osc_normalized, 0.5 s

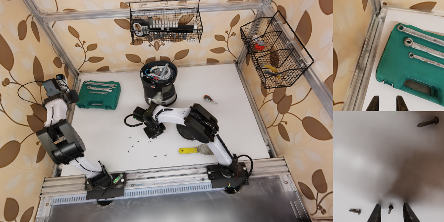R 223 45 17, 0 0 -100, 47 -88 0, 26. L 424 474 174, 69 13 -71, 18 -98 -1, 19. Camera -190 -1 956, 52 -2 -86, -8 -100 -2

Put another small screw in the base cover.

[0.003, -0.001, 0.006, -0.011, 0.002, -0.007, 0.51, 0.000, 0.000, 0.000, 0.000, 0.000, 0.000, 0.60]
